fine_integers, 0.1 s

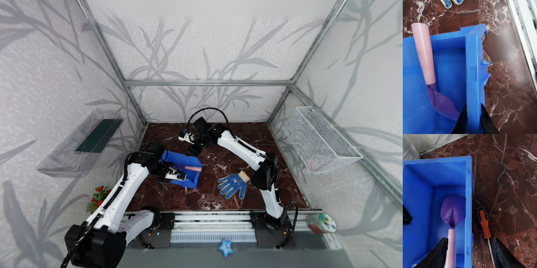R 318 131 199, 0 63 -78, 94 -26 -21, 55. L 181 201 157, 4 -43 -90, -95 26 -16, 11. Camera -45 62 789, 64 0 -77, -1 -100 0
31752,13122,19855,-20690,-14675,-5248,5494,18146,20088,15666,16987,-22949,5523,1140

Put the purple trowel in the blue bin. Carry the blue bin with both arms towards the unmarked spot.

31370,12992,19766,-20637,-14609,-4939,5522,18143,20077,15670,16983,-22944,5529,0
